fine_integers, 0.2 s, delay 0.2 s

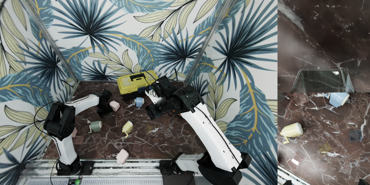R 229 -154 317, 34 21 -92, 53 -85 0, 79. L 340 174 26, -2 -3 -100, 64 -77 1, 57. Camera -42 -63 801, 62 -2 -78, -1 -100 1
22861,-15394,31680,-28541,-8193,-5984,7942,34016,17428,2573,29329,10632,-438,5722

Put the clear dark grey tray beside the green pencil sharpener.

22852,-15408,31672,-28546,-8192,-5977,7928,34123,17489,2577,29346,10658,-370,1292
